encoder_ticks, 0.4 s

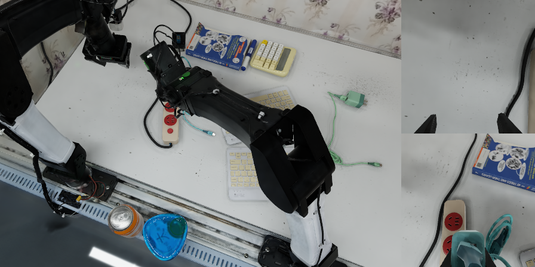R joints 61 122 97 -26 26 32, 331 136 121, 67 28 -69, 35 -94 -4, 26. L joints 4 93 73 -62 -2 -9, 316 329 116, 15 4 -99, 22 -98 -1, 61. Camera -82 -77 722, 41 15 -90, 35 -94 0
2738,3439,3148,1754,2345,2411,26,2094,3106,2880,1346,2025,1948,61

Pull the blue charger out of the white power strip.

2627,3415,2993,1940,2148,2426,0,2114,3064,2877,1367,2031,2001,62
